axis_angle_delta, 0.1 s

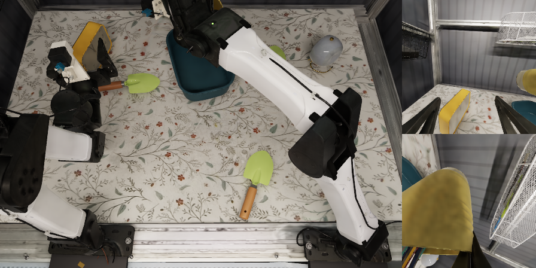R 527 53 269, 94 -9 -34, 34 7 94, 4. L 419 332 202, 97 19 18, 17 -98 8, 93. Camera 0 37 726, 37 1 -93, 2 -100 -1

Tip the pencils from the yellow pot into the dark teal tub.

right position: 0.4 0.3 1.0; rotation: 0.67 -0.74 0.00 7.9; gripper: 0.0
